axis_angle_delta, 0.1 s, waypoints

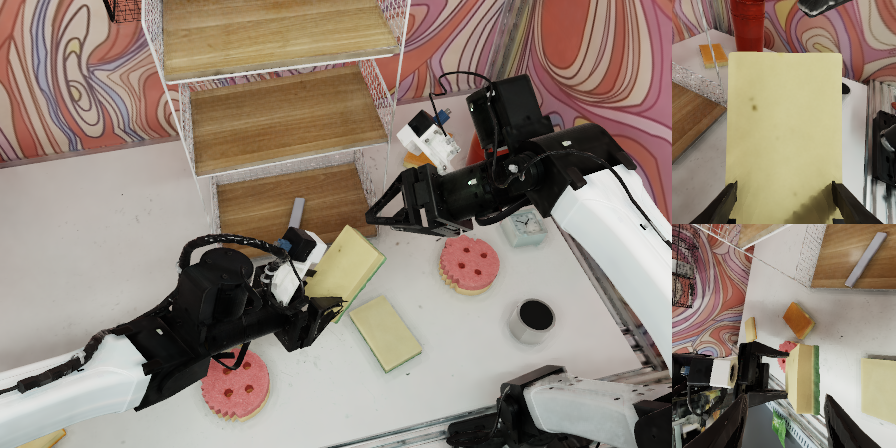R 234 -152 282, 28 75 -60, 20 -66 -73, 54. L 205 -66 181, 33 -85 -41, -90 -42 14, 57. Camera -123 -9 789, 58 -12 -81, -22 -98 -1

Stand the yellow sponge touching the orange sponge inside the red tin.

right position: 0.0 0.0 0.0; gripper: 5.4
left position: 0.7 -0.4 2.2; rotation: -0.64 -0.75 0.16 3.9; gripper: 1.8
